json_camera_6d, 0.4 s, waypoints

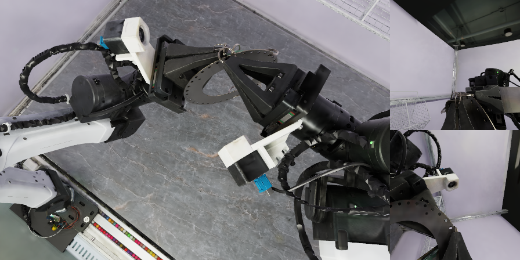R 49 -75 350, -82 -57 4, 17 -31 -94, 2. L 27 -95 377, 75 -16 -65, -10 94 -34, 2. Camera 769, 0 -27 -96
{"right": {"position": [0.049, -0.075, 0.350], "rotation": [-0.543, 0.765, -0.346, 0.168, -0.305, -0.937], "gripper": 0.002}, "left": {"position": [0.027, -0.095, 0.377], "rotation": [-0.659, -0.316, -0.683, -0.095, 0.935, -0.341], "gripper": 0.002}}

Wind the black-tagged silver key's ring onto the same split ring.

{"right": {"position": [0.050, -0.075, 0.353], "rotation": [-0.544, 0.757, -0.362, 0.171, -0.322, -0.931], "gripper": 0.000}, "left": {"position": [0.028, -0.096, 0.379], "rotation": [-0.656, -0.317, -0.685, -0.091, 0.934, -0.345], "gripper": 0.000}}
